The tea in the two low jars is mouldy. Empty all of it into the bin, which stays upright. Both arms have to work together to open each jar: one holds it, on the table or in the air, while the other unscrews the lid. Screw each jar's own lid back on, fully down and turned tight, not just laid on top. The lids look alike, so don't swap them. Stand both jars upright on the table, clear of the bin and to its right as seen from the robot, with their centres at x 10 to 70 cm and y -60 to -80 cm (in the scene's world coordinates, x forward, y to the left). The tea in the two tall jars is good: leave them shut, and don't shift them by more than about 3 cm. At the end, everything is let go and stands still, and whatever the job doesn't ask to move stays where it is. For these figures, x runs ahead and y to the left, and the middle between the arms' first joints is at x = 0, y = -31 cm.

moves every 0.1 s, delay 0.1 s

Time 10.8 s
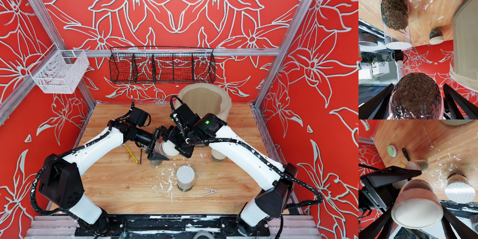C550 R489653345453586521578552464078 L490658345589542481527486595097

R499502504
R500502502
hold
hold
hold
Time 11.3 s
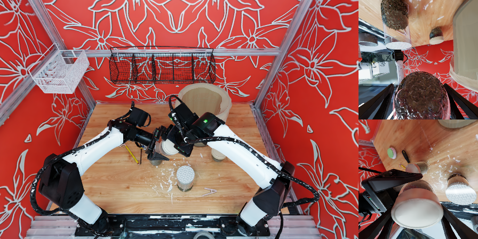C550 R489653347454586522578551463078 L490658345589542481527486595097

hold
L500500500500500500461
R500501501 L500500500500500500461
L500500500500500500478
R500500502 L500500499499499500480
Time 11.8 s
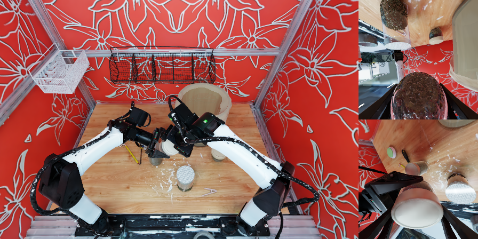C550 R489653346454586522578550463078 L490658345589542481527485595079

R499502502505492498490 L500500499499499500480
R498503501509485496490 L500500499499500500480
R498504501517469491490
R498505501525456488490
R498505501531443484490
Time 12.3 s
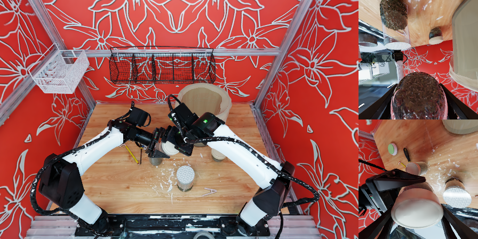C550 R488653346455587522585549480078 L490658345589542482527485595079

R498505501535436482490
R498504501536434481490
R498504501536434481490
R499502500532441483490
R500501500528447485490
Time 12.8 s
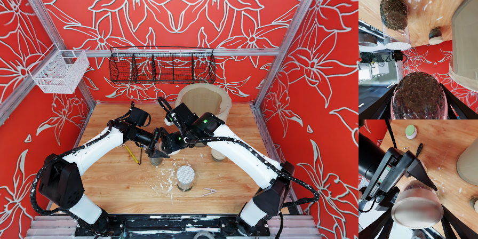C550 R487652347457587524578523558078 L489658345589542482526486595079

R502497498523457488490
R504492497518465491490
R507487496515472493490
R509484495513477494490
R509483493511479495490
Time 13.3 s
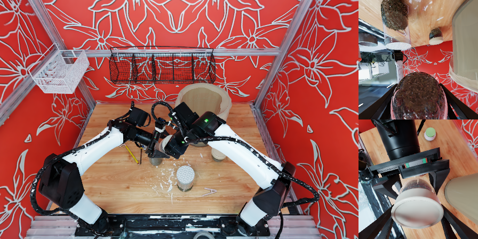C550 R487650345458587525544496590078 L489658345589542481526486595079

R509482493511480496490
R514484493510481497490
R520490491509482496490
R531494487509478493490
R537497482510474491490
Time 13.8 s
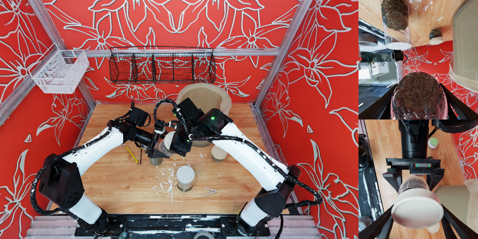C550 R489644345456585529524480595078 L489659345589542481526487596079

R543503477511470489490
R544507473512467487490
R540509472511467488490
R534509473509469489490
R526511476506474491490
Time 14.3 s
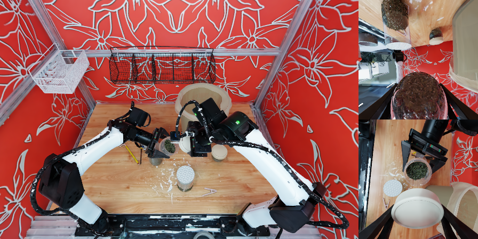C550 R504640340456583533491460591078 L489659345589542481526487596079

R520513479503478492490
R512514482499485494490
R508513485497490496490
R505513486495493497490
R505513486494495498490
